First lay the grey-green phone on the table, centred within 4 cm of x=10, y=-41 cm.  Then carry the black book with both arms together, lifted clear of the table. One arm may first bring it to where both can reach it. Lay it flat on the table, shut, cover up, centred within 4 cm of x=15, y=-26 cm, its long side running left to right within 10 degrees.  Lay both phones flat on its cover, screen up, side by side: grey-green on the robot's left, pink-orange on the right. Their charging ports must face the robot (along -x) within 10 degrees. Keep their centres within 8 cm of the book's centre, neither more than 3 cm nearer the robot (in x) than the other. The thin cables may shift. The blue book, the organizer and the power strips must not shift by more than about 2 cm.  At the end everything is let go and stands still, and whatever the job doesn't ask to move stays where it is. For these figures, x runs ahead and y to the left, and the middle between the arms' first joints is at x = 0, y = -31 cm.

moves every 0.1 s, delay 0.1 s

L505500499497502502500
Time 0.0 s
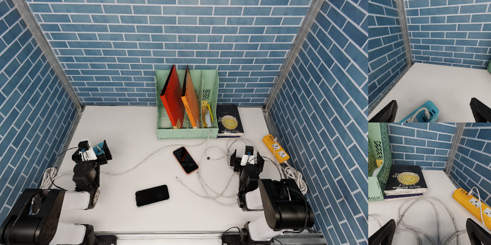C551 R572697368525517595596485478091 L400684370475504597597500525090

L511500499494505503500
L520500498489509507500
L530501498484514510500
L541504498477519514500
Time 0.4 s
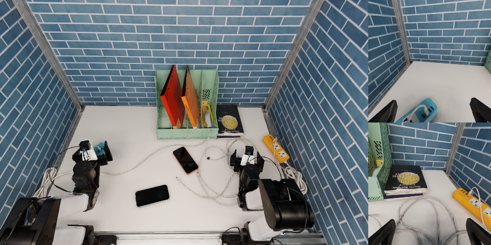C551 R572697368525517595596485478091 L404682369480509598598505519090

L548509497471523517500
L552517494466525520500
L553524489462527522500
L551530482460527523500
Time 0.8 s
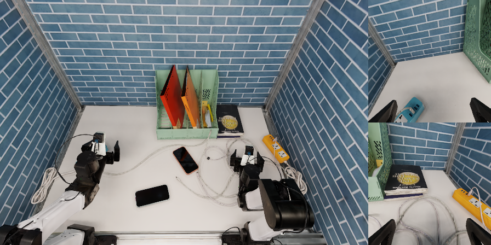C551 R572697368525517595596485478091 L420679370501530596597521493090

L549531475460527524500
L546532467460527524500
L544535461460527524500
L539536453461527524500
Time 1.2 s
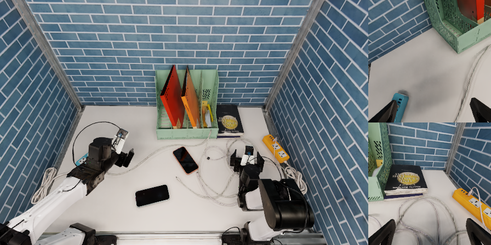C551 R572697368525517595596485478091 L437683364516562577584532457090

L536535448462527523500
L532534443463527523500
L530533439464527523500
L527531437465527522500
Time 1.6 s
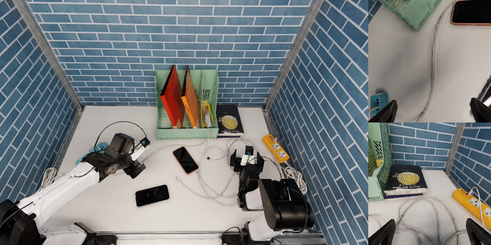C551 R572697368525517595596485478091 L451692351517587546561528425090

L525529437466526521500
L520525443469522519500
L516520448472520517500
L510514458478515514500
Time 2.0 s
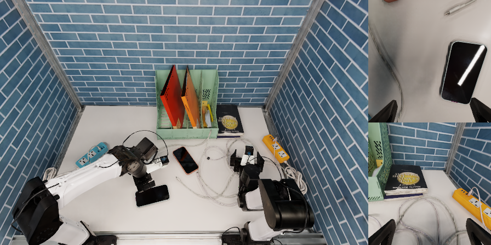C551 R572697368525517595596485478091 L461701336508599515535511407090

L506509466482512511500
L500503477488507507500
L497500485492504505500
L495499490495502503500
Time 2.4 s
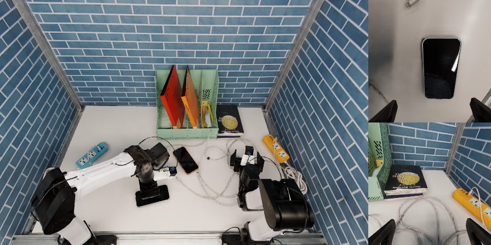C551 R572697368525517595596485478091 L464704330502600503527503404090

L497498492496502503500
L498498493496502502500
L498498493496502502500
L498499494497501502500
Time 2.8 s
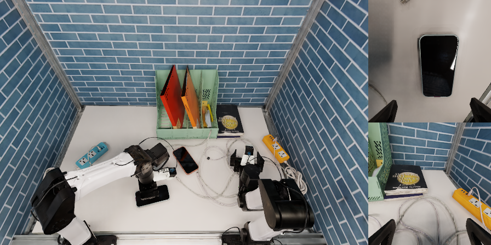C551 R572697368525517595596485478091 L463703329501600502526501403090

L498500495498501502500
L499501497
hold
hold
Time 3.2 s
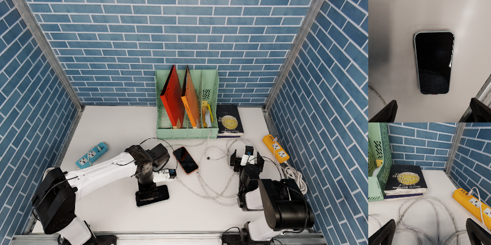C551 R572697368525517595596485478091 L463703328499600499525500403090

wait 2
L501508501
L502516500
L502529499
L502538498
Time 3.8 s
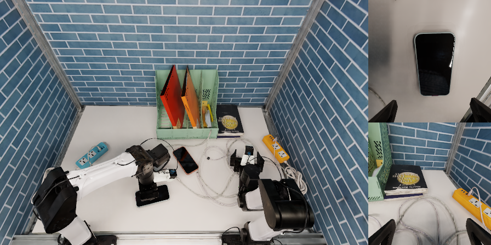C551 R572697368525517595596485478091 L463706328499600500524500403090

L502535498
L504529502
L504524503502499498500
L503522502502498498500
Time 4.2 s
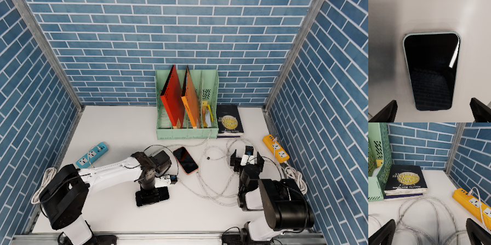C551 R572697368525517595596485478091 L464715327498600499523499403090

L501520501
L501517500
L501515501
L500515500
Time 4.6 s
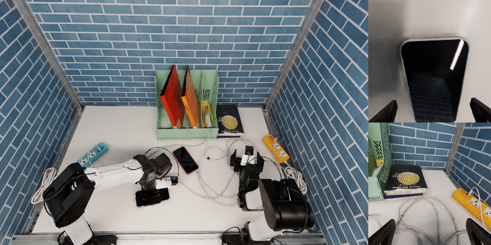C551 R572697368525517595596485478091 L464719327499600499524500403090

L499515499
L498515498
L498513499
L498510499
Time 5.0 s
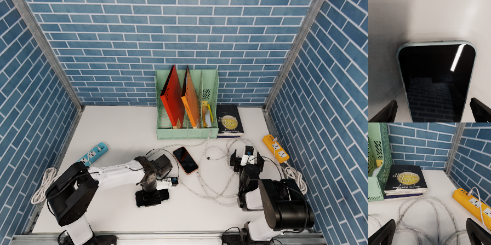C551 R572697368525517595596485478091 L464722327499600500524500403090

L498508498
L497506498
L496506497
L497506497
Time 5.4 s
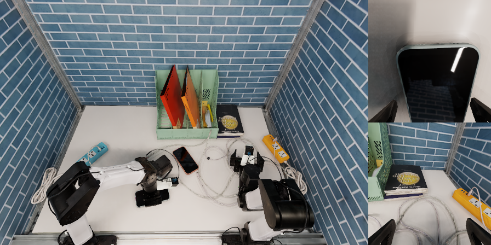C551 R572697368525517595596485478091 L465723328500600500524500403090

L496506497
L497504498
L499502500
hold
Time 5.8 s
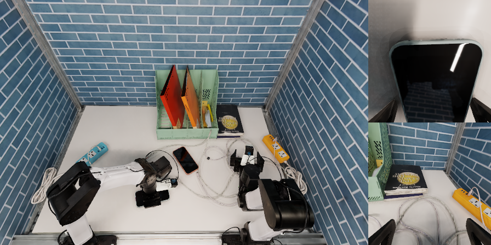C551 R572697368525517595596485478091 L464724327499600499525500403090

hold
hold
hold
L499501500500500500460
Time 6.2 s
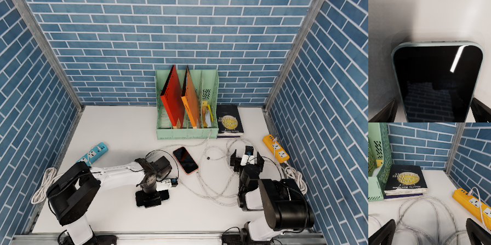C551 R572697368525517595596485478091 L464724327500600500525500403090

L499500500500500500460
L499501500500500500460
L499500500500500501460
L499500500500500501460
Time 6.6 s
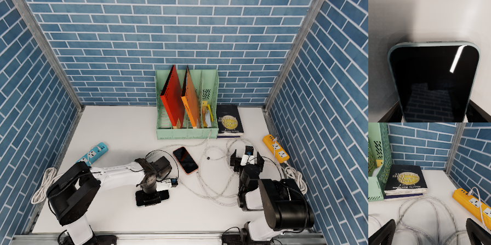C551 R572697368525517595596485478091 L464724327500600499525499403074

L499489500
L499478500
L503470498500504500490
L508463497501507500490
L519464494502515498490
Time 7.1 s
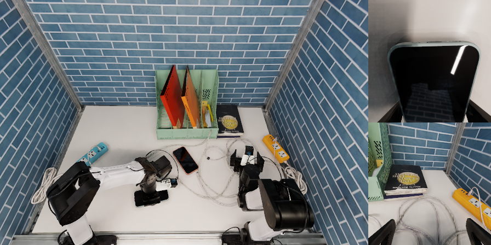C551 R572697368525517595596485478091 L464721326497600497524498403074

L526468490502521497490
L532476484501530498490
L535481481501535498490
L538486480500539499490
